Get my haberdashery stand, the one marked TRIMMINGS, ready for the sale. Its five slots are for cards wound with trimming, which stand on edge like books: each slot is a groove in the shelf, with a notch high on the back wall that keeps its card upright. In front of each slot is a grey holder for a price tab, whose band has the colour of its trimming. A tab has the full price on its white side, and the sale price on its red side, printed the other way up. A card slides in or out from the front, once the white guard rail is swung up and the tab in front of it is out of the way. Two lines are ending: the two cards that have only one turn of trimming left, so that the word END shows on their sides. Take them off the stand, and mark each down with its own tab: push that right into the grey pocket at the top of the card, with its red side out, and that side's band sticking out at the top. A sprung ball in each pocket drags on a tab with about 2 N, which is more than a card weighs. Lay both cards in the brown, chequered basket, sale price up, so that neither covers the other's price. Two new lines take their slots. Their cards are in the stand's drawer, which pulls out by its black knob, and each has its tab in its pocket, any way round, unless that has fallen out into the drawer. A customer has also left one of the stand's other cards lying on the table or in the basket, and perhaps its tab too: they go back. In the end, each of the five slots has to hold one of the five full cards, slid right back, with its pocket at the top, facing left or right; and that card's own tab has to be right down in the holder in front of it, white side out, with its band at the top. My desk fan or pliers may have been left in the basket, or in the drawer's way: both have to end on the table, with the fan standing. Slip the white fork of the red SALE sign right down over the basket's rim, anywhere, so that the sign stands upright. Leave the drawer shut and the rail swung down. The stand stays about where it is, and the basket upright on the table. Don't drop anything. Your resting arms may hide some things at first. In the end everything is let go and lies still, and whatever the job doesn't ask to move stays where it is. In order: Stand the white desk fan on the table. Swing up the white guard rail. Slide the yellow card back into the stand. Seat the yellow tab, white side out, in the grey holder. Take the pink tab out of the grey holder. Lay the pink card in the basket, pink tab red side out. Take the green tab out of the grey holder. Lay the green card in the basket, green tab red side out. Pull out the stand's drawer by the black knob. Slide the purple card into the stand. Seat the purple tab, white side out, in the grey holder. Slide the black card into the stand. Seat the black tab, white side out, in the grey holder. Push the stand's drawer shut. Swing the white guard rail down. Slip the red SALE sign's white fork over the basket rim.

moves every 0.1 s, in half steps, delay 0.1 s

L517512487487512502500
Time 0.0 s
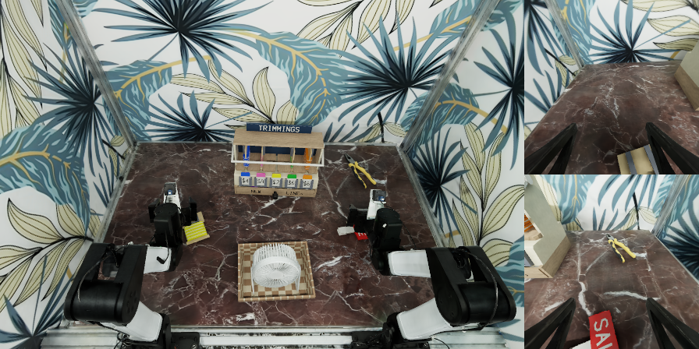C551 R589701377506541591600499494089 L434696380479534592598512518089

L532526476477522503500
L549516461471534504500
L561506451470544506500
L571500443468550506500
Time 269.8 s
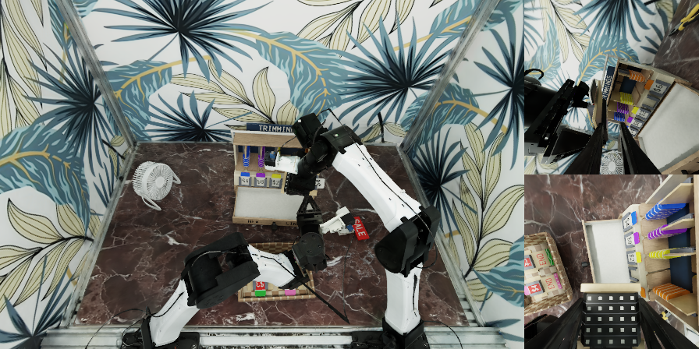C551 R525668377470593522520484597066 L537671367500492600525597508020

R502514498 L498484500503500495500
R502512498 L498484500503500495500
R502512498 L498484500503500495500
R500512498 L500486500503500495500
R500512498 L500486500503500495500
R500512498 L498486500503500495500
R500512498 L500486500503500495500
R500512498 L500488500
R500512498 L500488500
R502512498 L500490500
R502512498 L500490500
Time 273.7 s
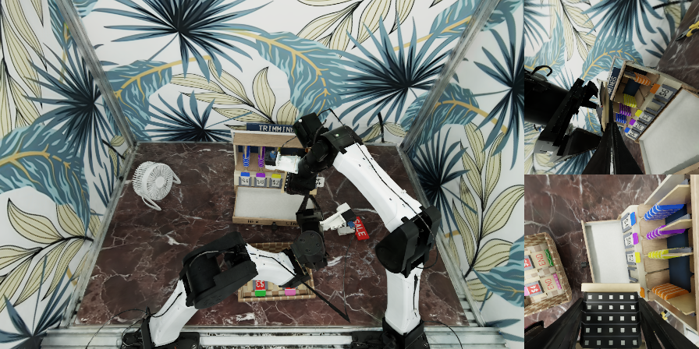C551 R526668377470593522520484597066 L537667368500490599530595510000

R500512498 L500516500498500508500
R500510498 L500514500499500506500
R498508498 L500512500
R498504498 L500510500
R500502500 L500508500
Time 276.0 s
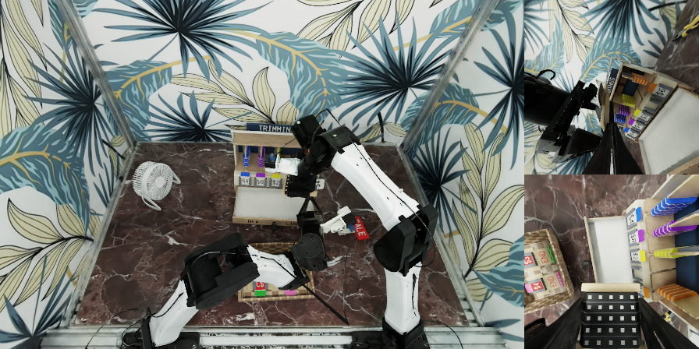C551 R526670375472594517519488597066 L538668366502490599529595509000

R496494509506502501490 L526504471498508500500
R496492511507502504490 L523502476496508497500
R496488509507502504490 L518504481495506497500
R496480509509502504490 L515514485490506498500
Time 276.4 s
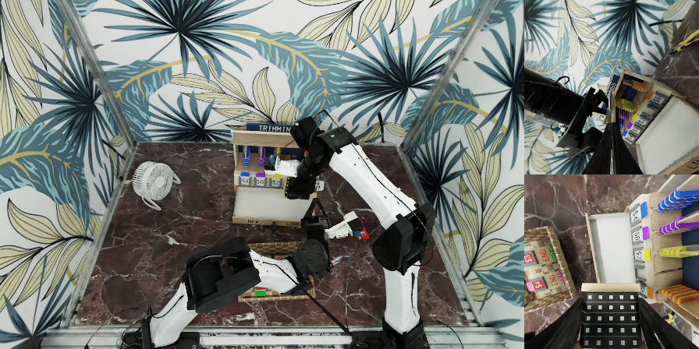C551 R526672375473595516519489598066 L542666362506487599535593510000

R496476509509502504490 L512520490489504502500
R496476507509502504490 L509522496489502506500
R499478504507502504490 L504528501489500512524
R500480502505502503490 L501532504489498516524
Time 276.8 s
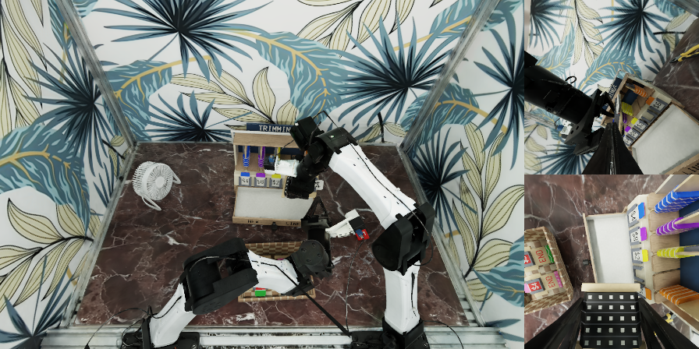C551 R526673376472594518519487597066 L542663361507486599543590510004

R500480500 L501534504488498518516
R500482498 L504536503488498520500
R500482498 L506538501488498520500
R502484498 L506540501487498522500
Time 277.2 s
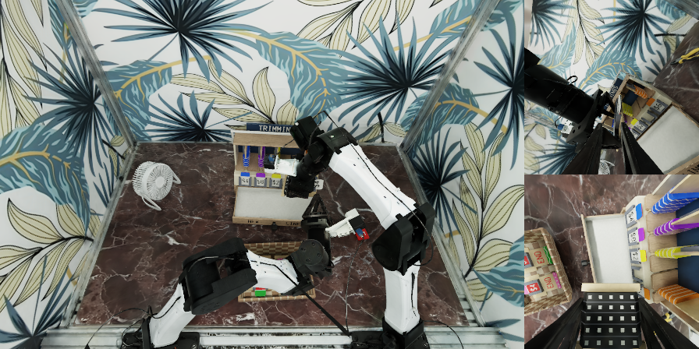C551 R526672377472594519520486597066 L542662361507485599545589510023

R502486498 L506540501487498522500
R500492498 L506540501487498522500
L504536503490498520500
R500506498 L502534502490498518500
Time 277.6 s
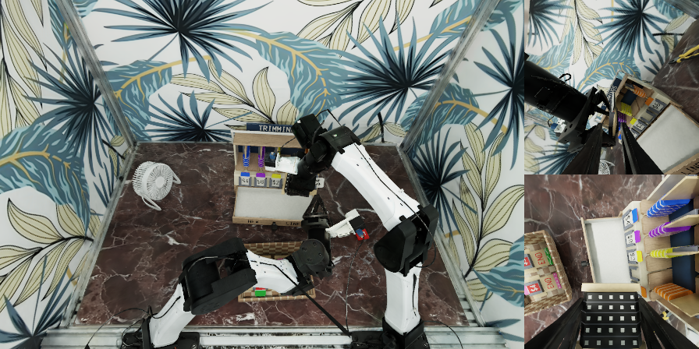C551 R526670377471593521520485597066 L542663361508487599544590509023

R502506498 L500530502492498517500
R502506498 L500526500493498515500
R500506498 L498520500495498513500
R500506498 L498516500496498509500
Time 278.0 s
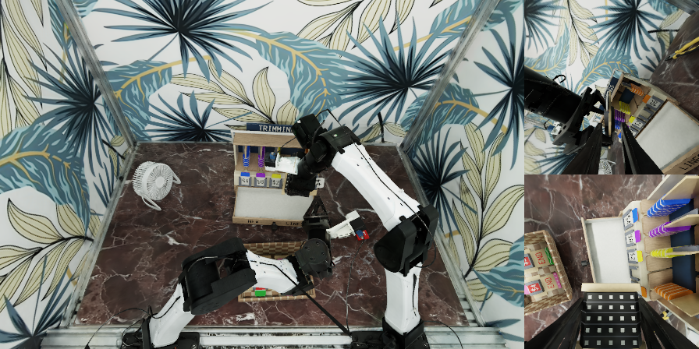C551 R526670377471593521520485597066 L543665361508490599539592506023

R500504498 L498510502497498505500
R500504498 L498506500
R500504498
R500504500
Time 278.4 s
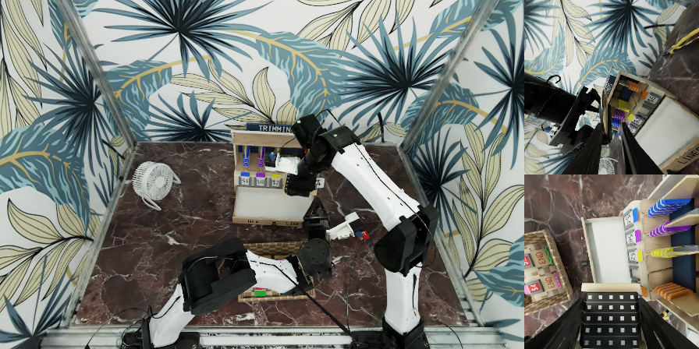C551 R526670377471594521520485597066 L542667361507492599536593505023

R500504500
R500504500
L500498500502500498508
R500504500 L500498500502500498508
hold
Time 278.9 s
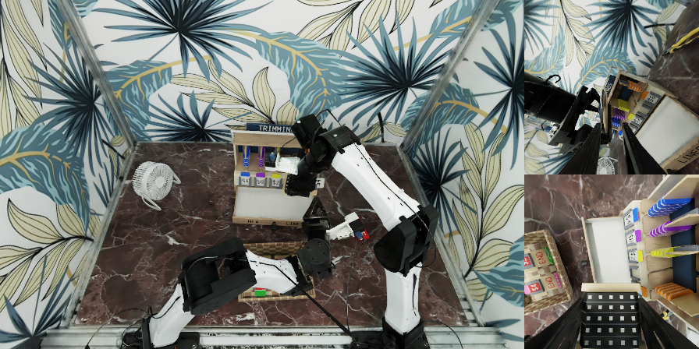C551 R526670377471594520520485597066 L542667361507492599536593505029

hold
hold
hold
L497504505
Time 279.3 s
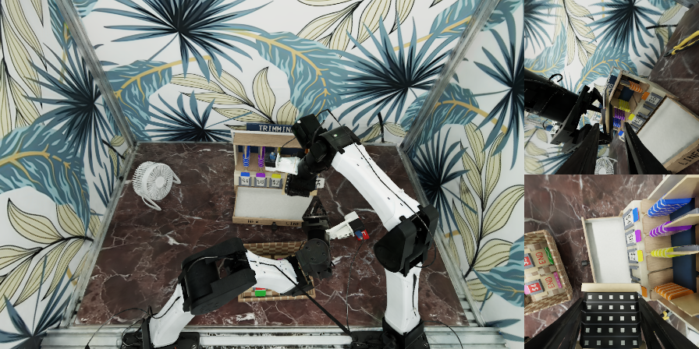C551 R526670377471594520520485597066 L542666361507491599537593506031

L494504511500498502500
L489506516500496502500
L485504521
L485504521500496502500
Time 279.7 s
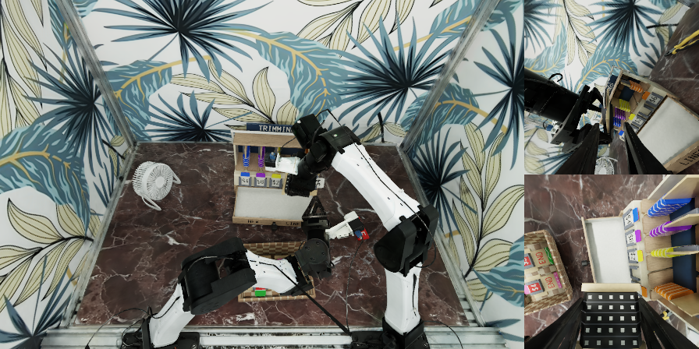C551 R526670377471594520520485597066 L541666362506491599537593507031

L488504520500496502500
L490502516500496502500
L490504516
L491504514
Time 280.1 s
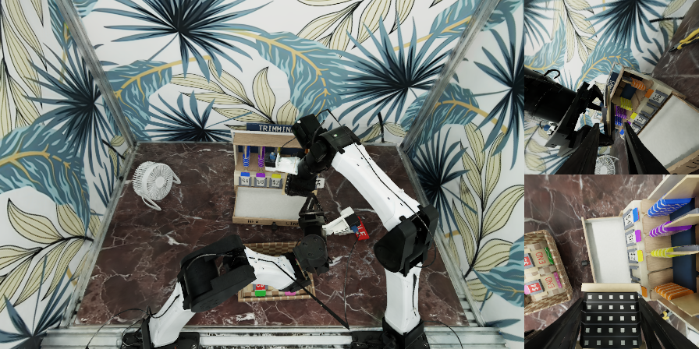C551 R526670377471594520520485597066 L539666364504491599537593507031

L490504516500496502500
L490504516
L491502514
L491504514
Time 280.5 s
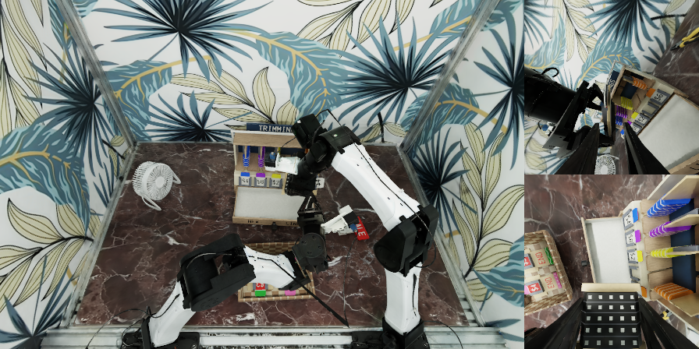C551 R526669377471593521520485597066 L539667365503491600536593508031

R501504496 L493504513
R501504496 L493504513
R501504496 L493502513
R503504496 L493502513
R503504496 L494502511
R503504495 L494502509
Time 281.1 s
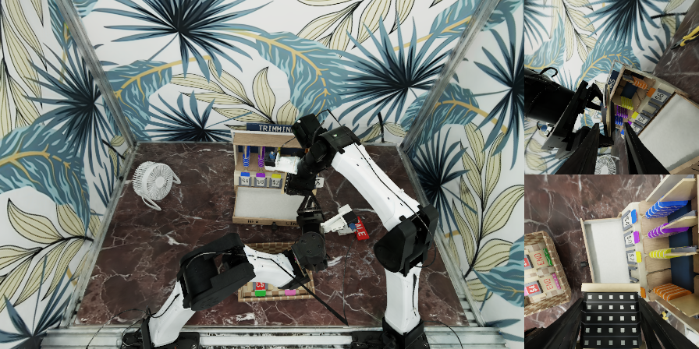C551 R526669377471593522521484597066 L538667366503491600536593507031

R504504493 L494500507
R504504493 L497500505
R503504495 L497500504
R503504495
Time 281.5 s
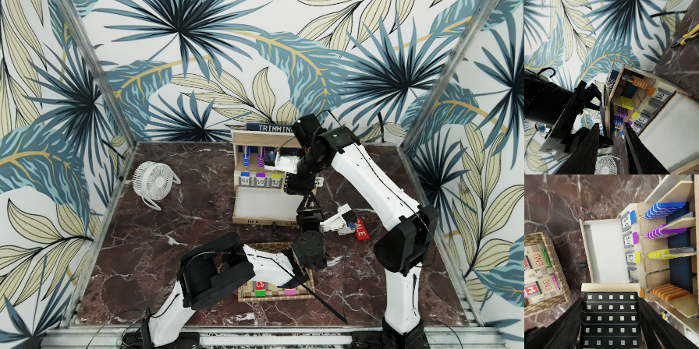C551 R525669378470593522521484597066 L538667367503491600535594507031

R503504495
R503504495
R503504495
R503502495
R503502495
R503502495
R503502495
R503502496 L498496502
L498496502
L498496502
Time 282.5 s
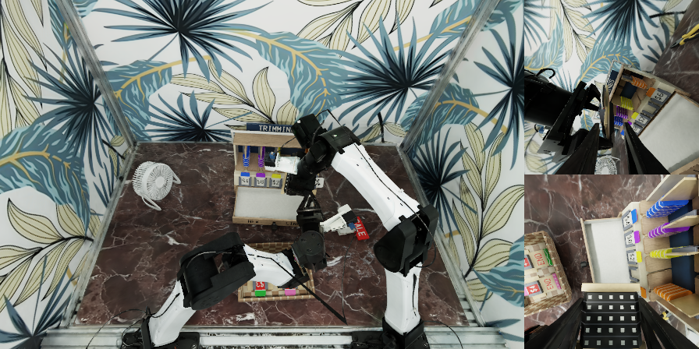C551 R526670377471593521521484597066 L538667367503491600535594507031

L495496503500498498495
L493496507500496498495
L490496508
L490496510
L490496508
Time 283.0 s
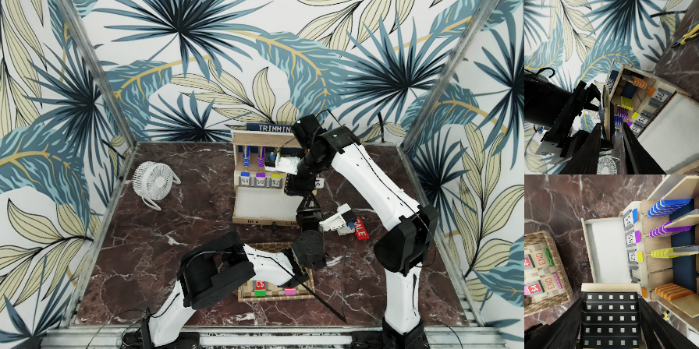C551 R526670377471593521521485597066 L538667367503491600535593507026

L490496508
L491496506
L491496504
L491496504
L491496504
L493496505
L493498505
L493496505
R503502496 L493498503
R503502496 L493498503
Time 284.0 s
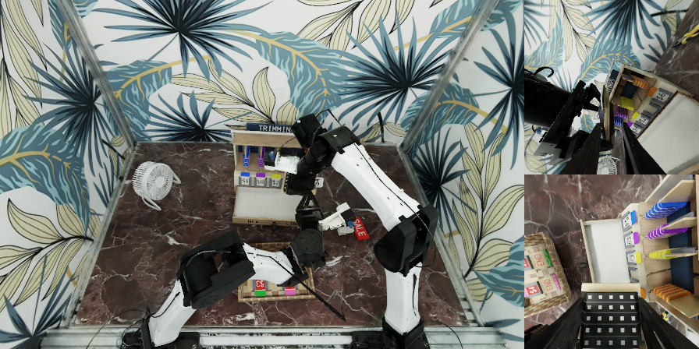C551 R525669377470593522521484597066 L537667368503491600535593507026

R503502496 L496496501
R503502496 L496496501
R503502496 L496496501
R505502497 L496496501
R505502497 L496496501
R505502497 L496496501
R503502495 L496496499
R505504495 L496498499
R505504495 L498496500
R505504495
R505504495 L498498500
R505504495
R505504495 L498498500500498498474
R505504495 L498498500500498498474
L507498495500502500492
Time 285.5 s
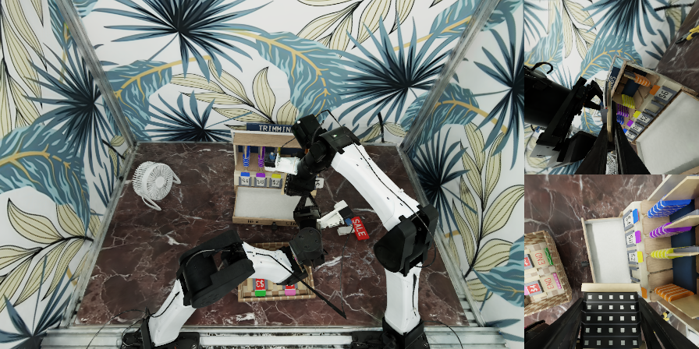C551 R526670377471593521520485597066 L536667369500491600536593508006

L511500494
L511500494
L511500494
L511500494
L511500494
L511498494
L509498494
L509500496
L509500496
L509500496
L509500498
L509500498
R500496502 L506500499
R499496504 L504500499
R499496504 L504500499
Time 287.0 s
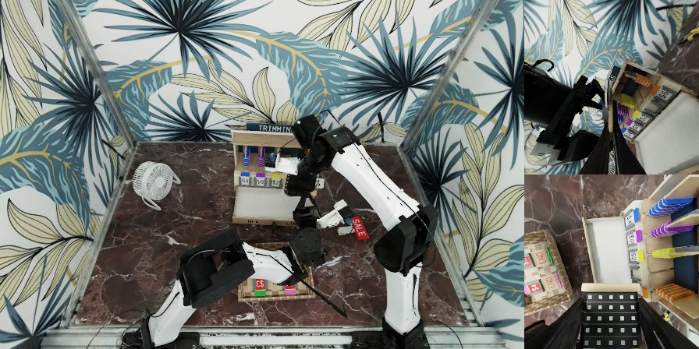C551 R526670377471594520520486597066 L536667369499491600537592508004

R497498504 L504500499
R497498504 L504502499
R497498504
R497498504
R497498504
R497498504
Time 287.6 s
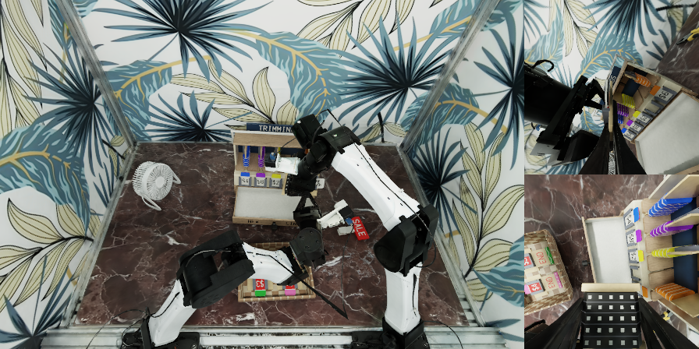C551 R526670376471594520520486597066 L536667369499491600537593509004

R497500504502498502519
R497500504502498502519
R495498505504498503514
R494498507 L496494499502500488497
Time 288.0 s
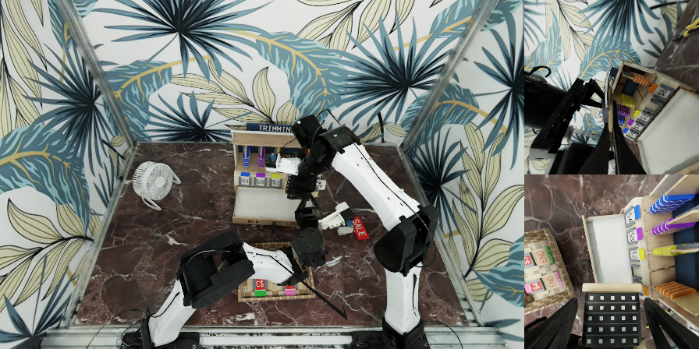C551 R527670376472594519521486597083 L537668369501492600530595507004

R494498509 L496494501502498488497
R494498509 L496494501502498488497
R494498507 L496494501502500488497
R495498505 L496494501502498488497
R500488500502498502500 L493502503503500484497
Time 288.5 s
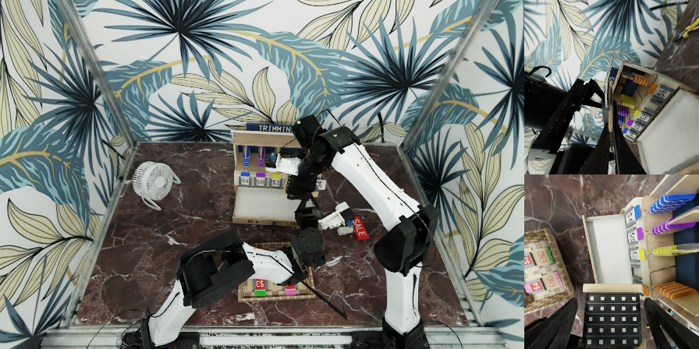C551 R526670376472594519521486597084 L537668369501492600532594507004

R504478493500496502500 L491510504506502483497
R502456498503494513500 L472536508506504473497
R498438508508490522500 L455564511503508466497
R497436516511488535500 L437592509497508465497
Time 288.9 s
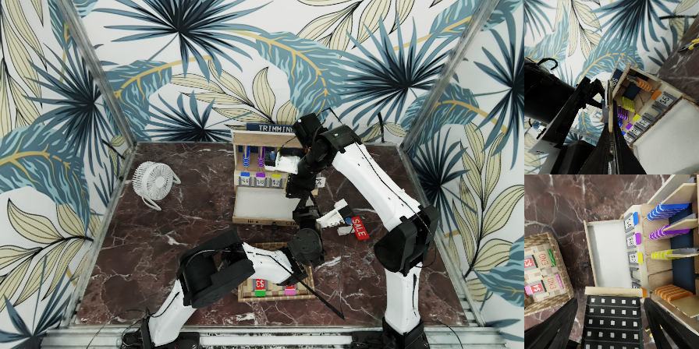C551 R525668376468593519519486597084 L535666369502488599545589510004

R499428526517488544500 L431600506494510462497
R493436523518490540500 L458580497493512472497
R481432523523488548500 L468568487492516472497
R475430523526486554500 L471562484492518470497
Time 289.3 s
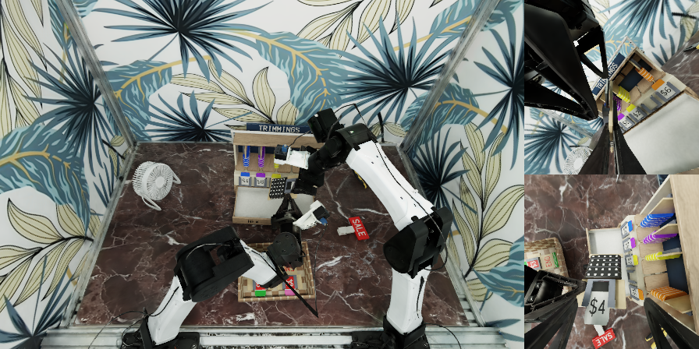C551 R528665378456587520519488597084 L523675371500488599562578509004

R474430519526484561460 L463560480488518467497
R475420523529484565460 L461544482487516463497
R475414521533484568478 L469522483486516458497
R472412515535482568500 L477512483486516458497
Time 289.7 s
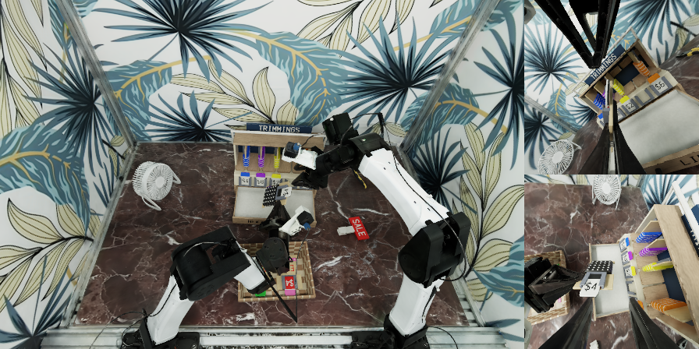C551 R528663378437574521517487598045 L516681369503491600576565503004

R474412507533482568500 L486510489481516461497
R476410505533484568500 L491516492478518467497
R480412500529484567500 L500514502476518468497
R484414497527484565500 L505512507473516470497
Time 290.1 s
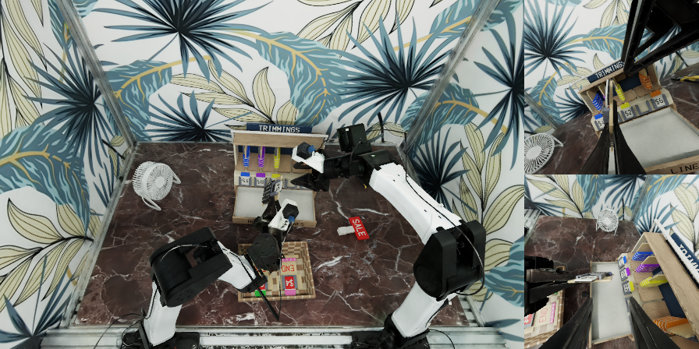C551 R527661378418553522517485597044 L513674369507491599591541497004

R488416498528484563500 L512508519473516472497
R492418500527486559500 L517502526474514476497
R494418501527488546500 L519506524479512485497
R491422506527490538500 L519510518483508492497
